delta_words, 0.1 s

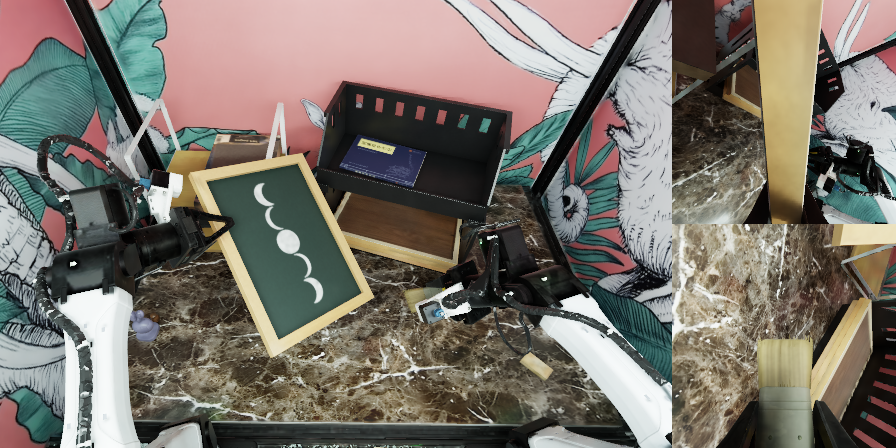R 203 687 381, -50 79 36, -33 -56 76, 37. L -185 508 412, 71 35 62, 55 -82 -16, 14. Camera 880, 0 77 63, 100 0 0

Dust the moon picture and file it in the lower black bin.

R left 39 up 10 away 24 tipaway 3 ccw 5 close 37 L right 25 down 26 near 22 tipnear 9 tipleft 6 close 14
